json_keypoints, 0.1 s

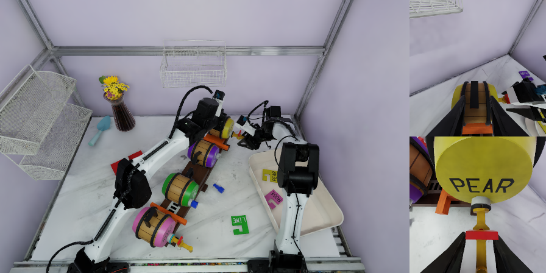R 507 -234 90, 33 62 -71, 89 -46 1, 43. L 539 -128 222, 78 -43 -45, -49 -87 0, 40. Camera -126 -55 884, 64 -1 -77, -2 -100 0
{"right": {"points": [467.3, -308.4, 174.7, 479.3, -219.2, 89.3, 535.2, -248.0, 90.2]}, "left": {"points": [445.6, -75.8, 276.3, 524.3, -154.3, 221.9, 553.7, -101.6, 221.8]}}

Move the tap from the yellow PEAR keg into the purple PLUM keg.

{"right": {"points": [473.2, -304.4, 178.1, 486.6, -214.5, 93.6, 543.0, -243.8, 95.3]}, "left": {"points": [449.9, -76.8, 267.6, 529.9, -152.5, 211.3, 558.0, -99.0, 211.5]}}
